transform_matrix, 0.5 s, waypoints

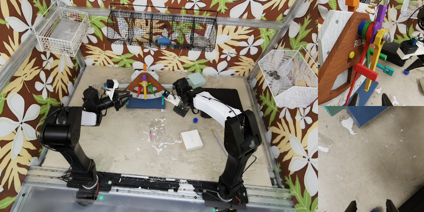R 379 -93 96, 38 8 -92, 83 -48 30, 36. L 385 178 174, 55 -84 -4, -82 -54 20, 29. Camera -158 2 876, 57 2 -82, 8 -100 3
right matrix: 0.418 0.826 0.377 0.379 0.875 -0.478 0.075 -0.093 0.242 0.298 -0.923 0.096; gripper: 0.036
left matrix: 0.186 -0.817 0.545 0.385 0.076 -0.541 -0.837 0.178 0.980 0.197 -0.039 0.174; gripper: 0.029

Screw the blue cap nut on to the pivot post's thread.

right matrix: 0.244 0.965 0.095 0.365 0.964 -0.231 -0.130 -0.144 -0.103 0.124 -0.987 0.076; gripper: 0.037
left matrix: 0.186 -0.818 0.544 0.384 0.076 -0.541 -0.838 0.178 0.980 0.197 -0.038 0.174
